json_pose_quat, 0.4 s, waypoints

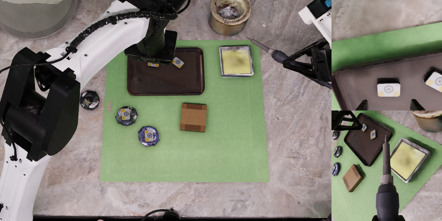R 350 -240 124, 18 76 -63, 60 -59 -54, 18. L 402 41 42, 13 -2 -99, -16 -99 0, 44. Camera 0 5 859, 32 1 -95, 0 -100 -1
{"right": {"position": [0.350, -0.240, 0.124], "rotation": [0.376, -0.865, -0.255, -0.213], "gripper": 0.018}, "left": {"position": [0.402, 0.041, 0.042], "rotation": [0.003, 0.995, -0.082, 0.064], "gripper": 0.044}}

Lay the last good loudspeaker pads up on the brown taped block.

{"right": {"position": [0.350, -0.239, 0.124], "rotation": [0.377, -0.864, -0.258, -0.214], "gripper": 0.000}, "left": {"position": [0.399, 0.041, 0.021], "rotation": [0.004, 0.994, -0.084, 0.065]}}
